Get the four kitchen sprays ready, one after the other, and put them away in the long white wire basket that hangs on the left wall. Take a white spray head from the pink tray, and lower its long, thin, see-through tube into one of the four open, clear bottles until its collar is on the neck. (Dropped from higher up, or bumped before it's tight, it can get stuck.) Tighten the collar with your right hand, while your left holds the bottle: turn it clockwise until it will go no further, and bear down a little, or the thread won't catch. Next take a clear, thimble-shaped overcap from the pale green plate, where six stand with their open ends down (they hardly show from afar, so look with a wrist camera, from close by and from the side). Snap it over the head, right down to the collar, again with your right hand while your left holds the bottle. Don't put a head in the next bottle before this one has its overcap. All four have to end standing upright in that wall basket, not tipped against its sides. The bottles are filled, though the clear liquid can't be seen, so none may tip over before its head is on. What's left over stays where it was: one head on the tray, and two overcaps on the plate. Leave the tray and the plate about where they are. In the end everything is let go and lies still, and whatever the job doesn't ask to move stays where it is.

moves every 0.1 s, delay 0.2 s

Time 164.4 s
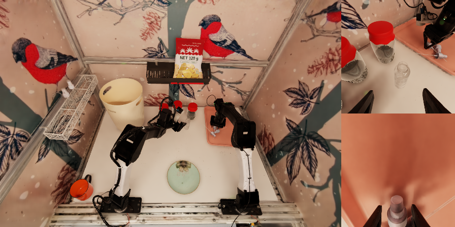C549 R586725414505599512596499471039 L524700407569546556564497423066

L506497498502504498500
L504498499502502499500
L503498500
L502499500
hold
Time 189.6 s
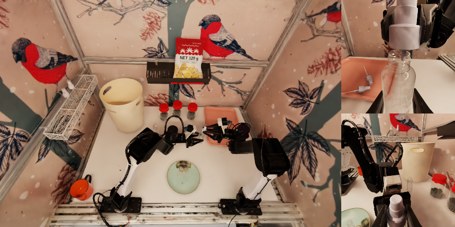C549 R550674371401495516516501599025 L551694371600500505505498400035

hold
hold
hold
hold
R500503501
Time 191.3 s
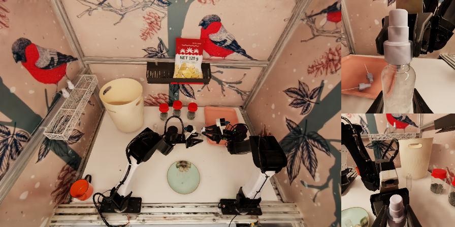C549 R550679373402496518518506598025 L551696371600501506506497400035

L501495499
L501495499
L501495499
L501495500
L501496500
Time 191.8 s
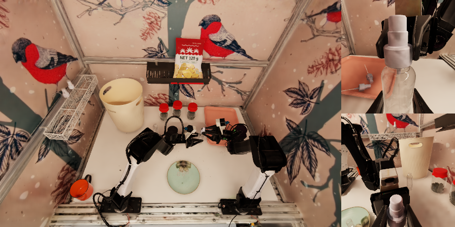C549 R550679373402496517517507598025 L551696371600500506506497400035

L500496500
L500497500
L500497500
L500497500
L500497500
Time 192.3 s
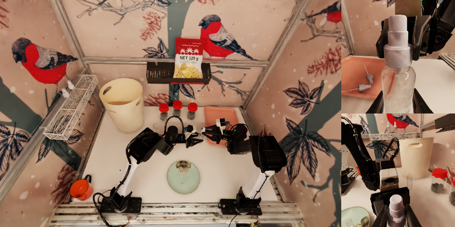C549 R550679373402496517517506598025 L551695371600500505505498400035

L500497500
L500497500
L500497500
L500497500
L500497500
L500497500
L500498500
L500498500
hold
R499500500499500500530 L500498500
R499500500499500500530
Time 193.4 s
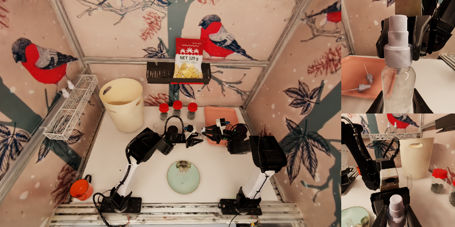C549 R550679373402496517517506598025 L551695371600500505505497400035

R499500500500500500521
L499505500
L499511500497499501490
L499511501497499502490
R500500500496504499500 L499526501497499502490
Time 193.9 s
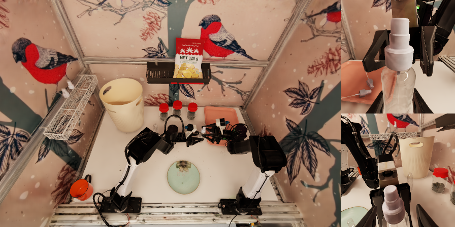C549 R550679372402496517516507598053 L552692371600498504504500400035

R500501501491507499500 L499542501497499502490
R500501500489509499500 L499551500497499502490
R501501500486511498500 L499561500496499503490
R501505500483513497500 L499558500497499502490
R501506501485511498500 L499541501
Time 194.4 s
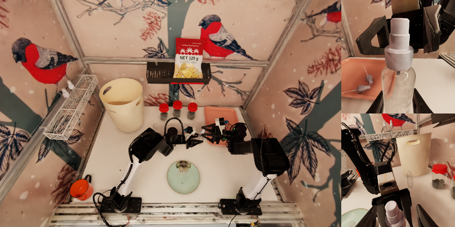C549 R549679373402498520520514597053 L552697371600498504504500400035

R501509500484512496500 L500534501
R502512501482513494500 L500528502
R502512499480514491500 L500527502
R503511498480514489500 L499530501
R503513499479514487500 L498525500
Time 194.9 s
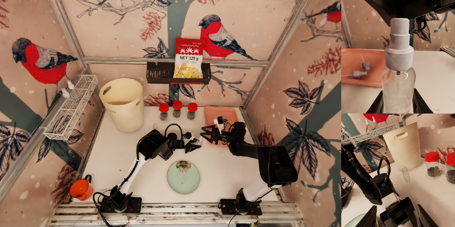C549 R549680373406508534535533588053 L551712371600498504504499400035

R504513501479513486500 L499518500
R504513501480512484500 L499514501
R505514500481511482500 L499513501
R505514498482510481500 L499515501
R506514496483509480500 L498516500498500502490
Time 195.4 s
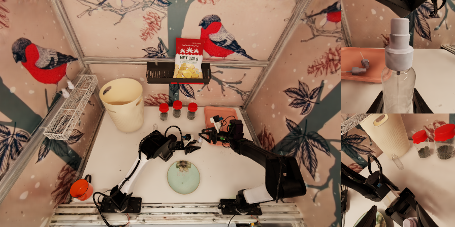C549 R548683373414529541551546573053 L551716371600498504504499400035

R507513495484508479500 L498515500498500502490
R507513496484506478500 L499510500
R508514496484505477500 L499506501
R508519496483504476500 L499506501
R509523493483503475500 L499506501
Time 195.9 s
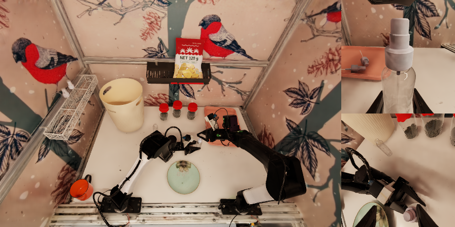C549 R548686373428557540568545558053 L551718371600498504504499400035

R509522492484502475500 L499506500
R510520492485501475500 L500506500
R510518493486500475500 L500506500
R511517493486499475500 L499506500
R511517492486497475500 L499505500
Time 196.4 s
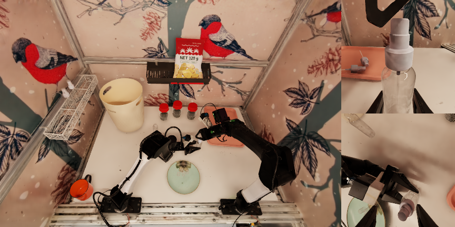C549 R547691373449581528580534549053 L551718371600498504504500400035

R511516492487496476500 L500506499
R511514491488496477500 L500505499
R511511491490496480500 L499505499
R511510491490496481493 L499505500
R511509492490496482493 L499505499
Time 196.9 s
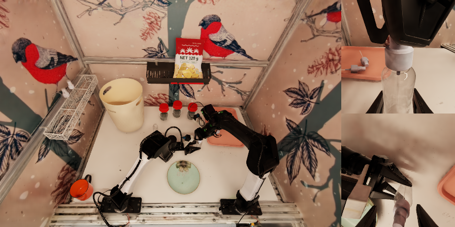C549 R547697373475596512586516548053 L551718371600498504504500400035

R510509493491496483495 L500505499
R510506493493497487500 L500505499
R509503492495498492500 L499505499
R508500493497499495500 L499505500
R506499496498499497500 L499505500
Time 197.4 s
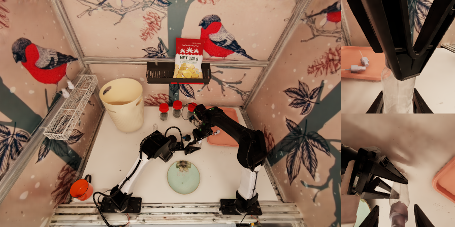C549 R548700373493600504586504551047 L551718371600498504504500400035

R505498497 L500505499
R504498497 L500505499
R503499498 L500505499
R502500499 L499504500
L499504500
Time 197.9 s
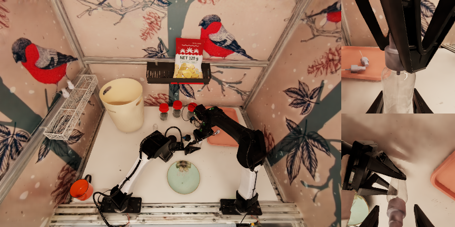C549 R549700372496600502586503551047 L551718371600498504504500400035

L499504500
L500504499
L500504499
R500503500500500499500 L499504499
R500505500500500497500 L499504500
R500505500 L499504500
R499504500 L499505499
R498505500500501499468 L500504499
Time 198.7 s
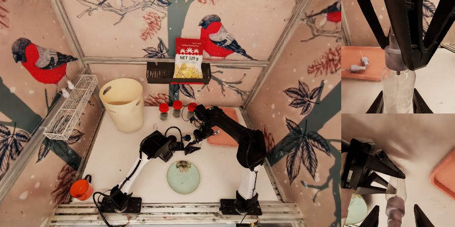C549 R550700371497600502585501552047 L551718371600498504504500400035

R498507500500501500468 L500504499
R498506500500525500483 L499505500
R499506500499549500490 L499505500
R499506499498568501490 L499505500
R499506499497579501490 L500504499
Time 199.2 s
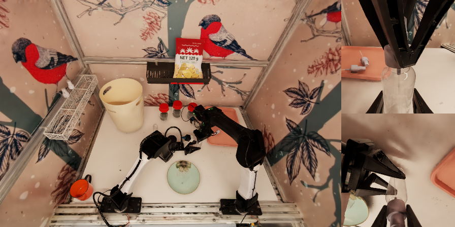C549 R550700371498600501590501544025 L551718371600498504504499400035

R499506499497584501490 L500505499
R499506499497587501490 L499505499
R499506499497588501490 L499505500
R499505500497589501490 L499505500
R499504500498589501490 L499505499
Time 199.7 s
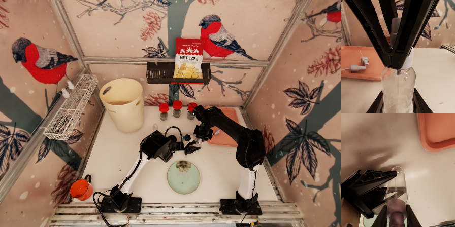C549 R549701372499600500594501466024 L551718371600498504504499400035

R499504500498589501490 L500505499
R499500500499566501490 L500504499
R499498500500542501490 L499505500
R499498500501498500518 L499505500
R499498500502464500518 L499505500
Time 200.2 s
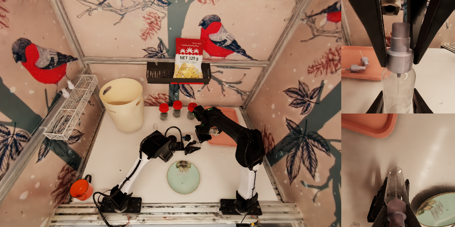C549 R549701373499600498518498402024 L551718371600498504504499400035

R499498500503440500513 L500505499
R499498500504426500500 L499504499
R499498500504419500500 L499504499
R499498500504416499500 L499505500
R499498500504414499500 L499505499
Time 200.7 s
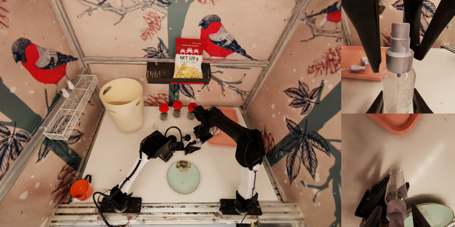C549 R548701373499600498560499420041 L551718371600498504504499400035

R499498500504413500500 L500505499
R499498500504413500500 L500504499
R499498500504413500500 L499505500
R499498500503436500500 L499505500
R499498500503460500500 L499504500
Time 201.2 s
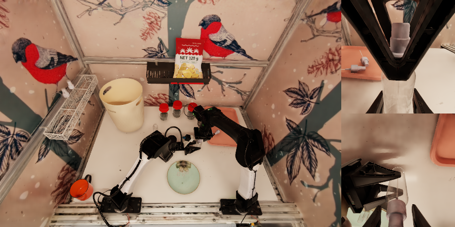C549 R549701371499600500600501509041 L551718371600498504504499400035

R499501500502480500473 L500505499
R499504500502490500473 L499505499
R499504500501519501485 L499504499
R500504500500545501490 L499505500
R500504499498566501490 L499505499
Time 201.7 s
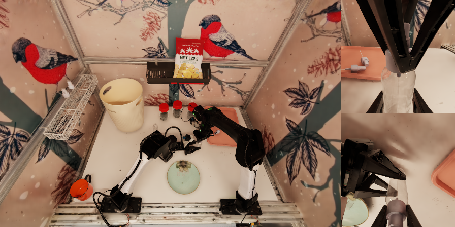C549 R549701371498600500587501549025 L551718371600498504504499400035

R500504499498578501490 L499504499
R500504499498584501490 L500505499
R500504499498587501490 L499505499
R500504499498590501490 L499505500
R500500500500500500490 L499505500
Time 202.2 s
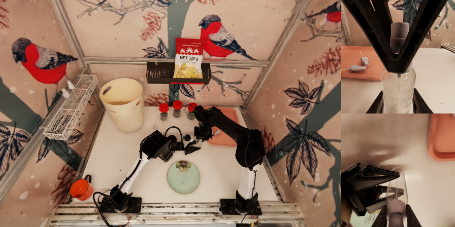C549 R549701372499600500599501487025 L552718371600498504504499400035

R500500500500500500490 L499505500
R500500501500495500490 L499505501
L499504501
L499505501
L499504501
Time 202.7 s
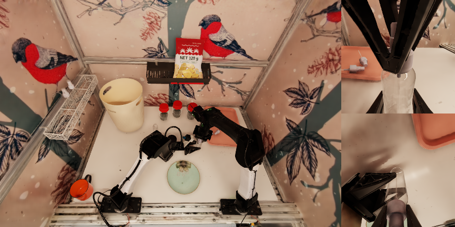C549 R548701372501600500591499459025 L551718370600498503503499400034

L498504501
R499500501501501501516 L499504501
R499500501501501501516 L499504501
R499500501501501501512 L499504501
L499505501
L499504501
L499504501
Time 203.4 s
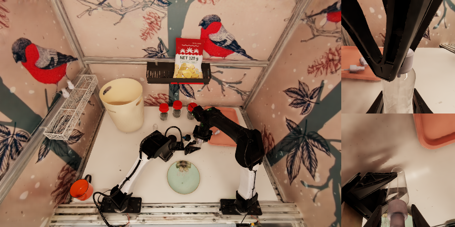C549 R548701372501600500591499459039 L551718370600498503503499400034

R501490499 L499504501
R501479499 L499504501
R501469499 L499504501
R501463498 L499504501
R503465495 L499504501
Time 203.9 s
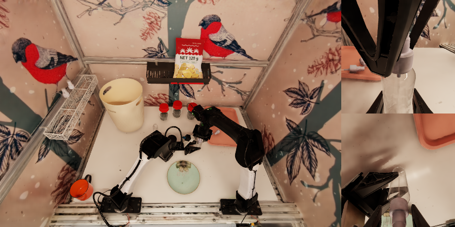C549 R547699373500600501591501459039 L551718370600498503503499400034

R505468491496499498500 L499504501
R505479490496476497500 L499505501
R505492490496452495500 L498504501
R505503490496433494500 L499504501
R503505493497422495500 L499504501
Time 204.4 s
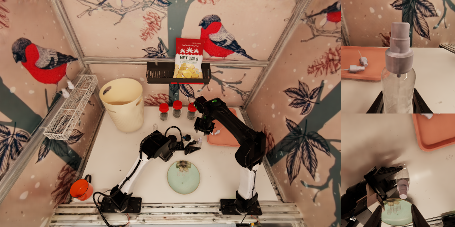C549 R547685374498600505594504467039 L551718370600498503503499400034

R502503496499417496500 L499504501
R501501497500414497500 L499504501
R501500498500413497500 L499504501
R501500498500413497500 L499504501
R496503484501432500500 L499504501
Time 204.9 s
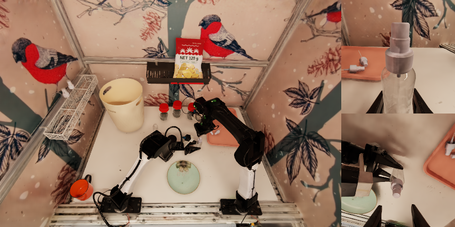C549 R549686372499600502585500552039 L551718370600498503503499400034

R491507470501450503500 L499504501
R488508458501466506500 L499504501
R485496469503477508500 L499504501
R480495473506482511500 L499504501
R479502473505484512500 L499504501
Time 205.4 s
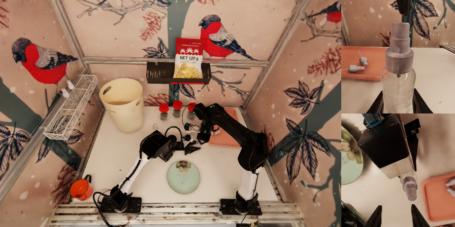C549 R550691363499600498533502594039 L551718370600498503503499400034

R478512463503483511500 L499504501
R474515463503483512500 L499504501
R472517467504483513500 L499504501
R472519470504484513500 L499504501
R478511482503488511500 L499504501
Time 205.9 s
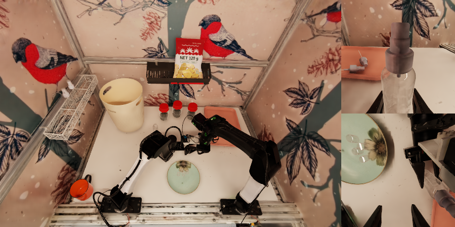C549 R545695350489599499515502599039 L551718370600498503503499400034

R477514484503489511500 L499504501
R476517483503489511500 L499504501
R475523477503487511500 L498504501
R478516481502489510500 L499504501
R479511488503491510500 L499504501
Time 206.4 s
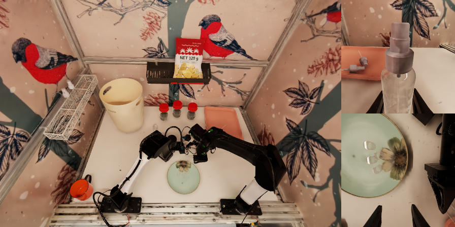C549 R540705341481598498502503600039 L551718370600498503503499400034

R480508492503492510500 L499504501
R482509489503492509500 L499504501
R485508488502492507500 L499505501
R486506490502493507500 L499504501
R488503492501494506500 L499504501
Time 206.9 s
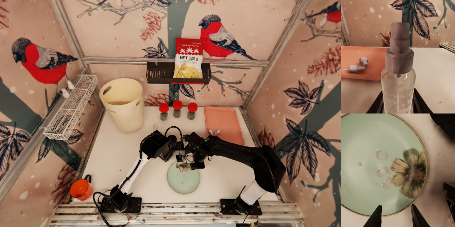C549 R535713336476597497493502600039 L551718370600498503503499400034

R489503492501494506500 L498504501
R490504491500494505500 L499504501
R491505490500494505500 L499504501
R492506490500494504500 L499504501
R493504491499495503500 L499504501
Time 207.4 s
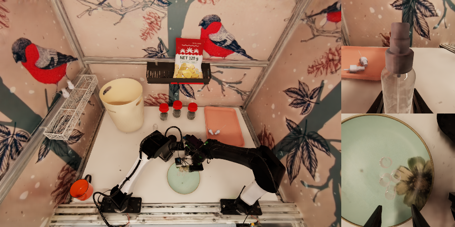C549 R533715335472596498490500599039 L551718370600498503503499400034

R494502492499496503500 L499504501
R495501493499497503500 L499504501
R496501493499497502500 L499504501
R497501493499497502500 L499504501
R497501493499497502500 L498504501
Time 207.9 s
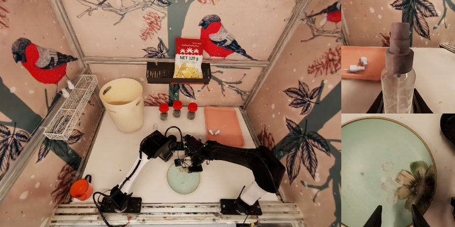C549 R531716334471596498488499599039 L551718370600498503503499400034

R498501494499497501500 L499504501
R498499496 L499505501
R498498499 L499504501
L499504501
L499504501
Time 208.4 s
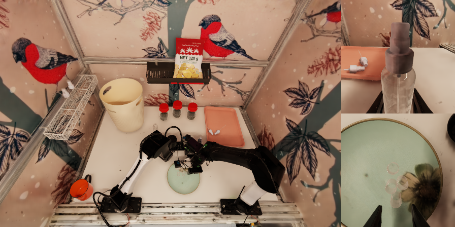C549 R531717332470595496485500599039 L551718370600498503503499400034

L499504501
L499504501
R500503501 L499504501
R500507501 L499504501
R500509501 L499504501
R501512500 L499504501
R502514500 L499504501
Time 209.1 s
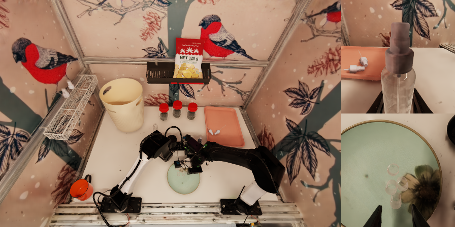C549 R530717332469595496485499599039 L551718370600498503503499400034

R502513500 L499504501
R502515500 L498505501
R502516500 L499504501
R502514499 L499504501
R502511499 L499504501
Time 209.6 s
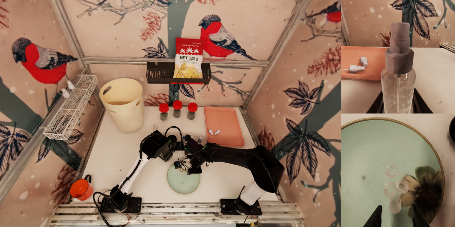C549 R530719332468595497484498599039 L551718370600498503503499400034

R502508500 L499504501
R502508499 L499504501
R503508499 L499504501
R503507499 L499504501
R502504499 L498504501
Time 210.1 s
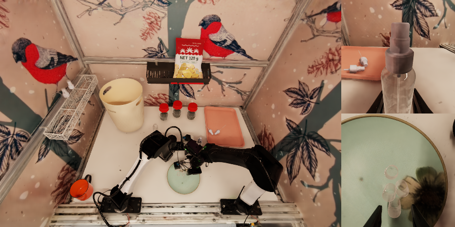C549 R530721332468595497484498599039 L551718370600498503503499400034

L499504501
L499504501
L499504501
R501500500500501500469 L498504501
R501500500500501500469 L499504501
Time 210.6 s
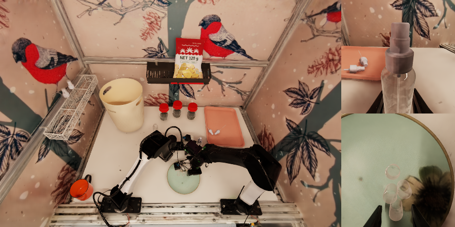C549 R530722332469595496484499599039 L551718370600498503503499400034

R500500501500500500483 L499504501
R500499501500500500492 L499504501
R500499501500500500492 L499504501
R500499500500500500493 L499504501
R499490500 L499504501
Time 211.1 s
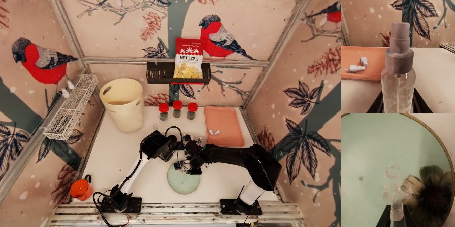C549 R531723332469595496484499599016 L551718370600498503503499400034

R500481500 L499504501
R502470503499503500490 L499504501
R503460507500506500490 L499504501
R507453512499512498490 L499504501
R514452515498518496490 L499504501
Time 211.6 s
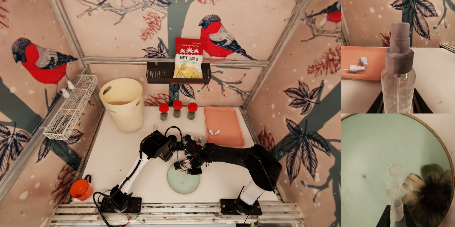C549 R531721331471596494484501599016 L551718370600498503503499400034

R520454518496523493490 L499504501
R525457517495526492490 L499504501
R526459517495527491490 L499504501
R526460516495527491490 L499504501
R526463517495527490490 L499504501
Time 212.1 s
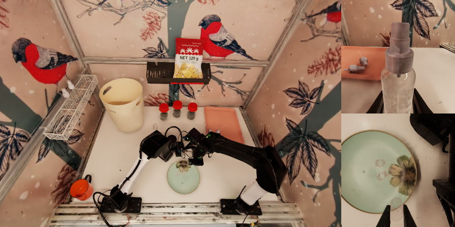C549 R533704339473596498507504600016 L551718370600498503503499400034

R525468517495527490490 L499504501
R525475518494527489490 L499504501
R524481518493528489490 L499504501
R523484520494528489490 L499504501
R522485521495528489490 L499504501
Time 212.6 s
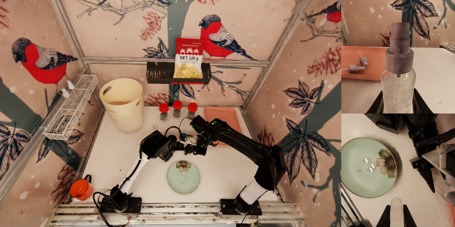C549 R538691346479598502535506593016 L551718370600498503503499400034

R521488523495528489490 L499504501
R520490524496528489490 L499504501
R520493524496528490490 L499504501
R520495524496528490490 L499504501
R519496524497525491490 L499504501
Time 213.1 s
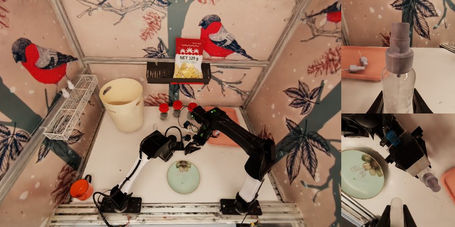C549 R542686357489599501565506576016 L551718370600498503503499400034

R517498522498522491490 L499504501
R515499517498517492490 L499504501
R512499514499512494490 L499504501
R511499511500508495490 L499504501
R510499510500506496490 L499504501
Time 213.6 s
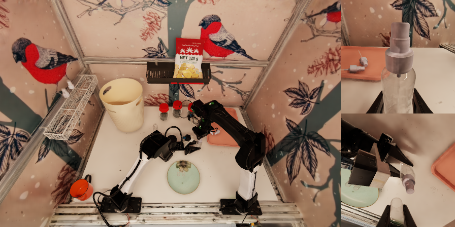C549 R546686367498600500584502554016 L551718370600498503503499400034

R509499510500505497490 L499504501
R508500511500504497490 L499504501
R508500511500504497490 L499504501
R508500510501503497490 L499504501
R507499507501503497490 L499504501
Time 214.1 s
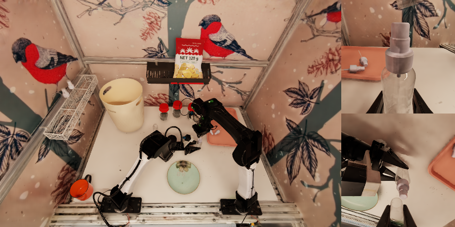C549 R546687371499600499587502549016 L551718370600498503503499400034

R507498504501502498490 L499504501
R506497503501502498490 L499504501
R506497503 L499504501
R506498503 L499504501
R506497503501501497490 L499504501
R505498503 L499504501
R504498502 L499504501
R503500500 L499504501
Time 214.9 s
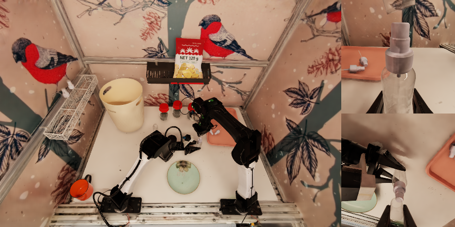C549 R547688372499600499588501547016 L551718370600498503503499400034

R502501499 L499504501
L499504501
L499504501
L498504501
L499504501
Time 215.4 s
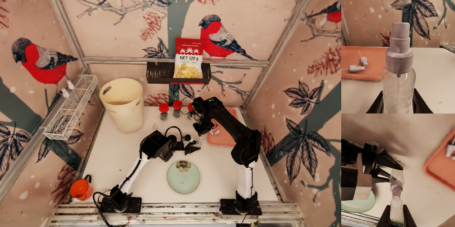C549 R548687373501600500589499546016 L551718370600498503503499400034

R497502501 L499504501
R496505501 L499504501
R496505501 L499504501
R496503501 L499504501
R496503501 L499504501
R497502501 L499504501
R497502501 L498504501
R497502501 L498504501
R497502501 L499504501
R498502501 L499504501
